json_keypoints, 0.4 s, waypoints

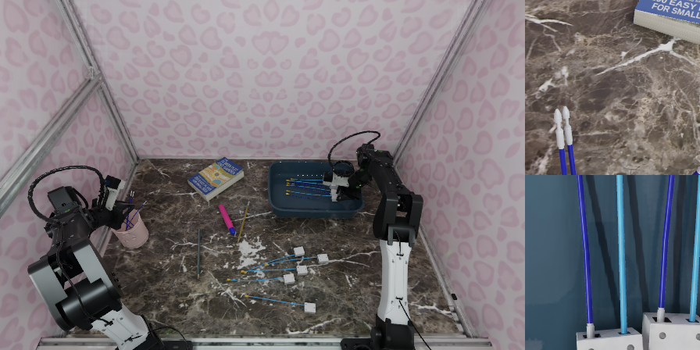R 520 -294 37, 12 35 -93, 98 -19 5, 25. L 385 440 153, 74 -35 -57, -41 -91 2, 18. Camera -133 39 890, 66 -3 -75, -2 -100 3
{"right": {"points": [506.0, -335.1, 148.3, 498.2, -289.2, 35.4, 542.3, -297.8, 37.8]}, "left": {"points": [295.6, 482.1, 221.9, 376.7, 422.7, 153.7, 392.6, 457.7, 152.9]}}

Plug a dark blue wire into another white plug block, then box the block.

{"right": {"points": [504.4, -332.9, 142.3, 486.1, -286.5, 29.1, 544.7, -299.0, 30.4]}, "left": {"points": [298.2, 484.8, 221.6, 378.7, 424.2, 153.7, 395.2, 460.1, 152.7]}}
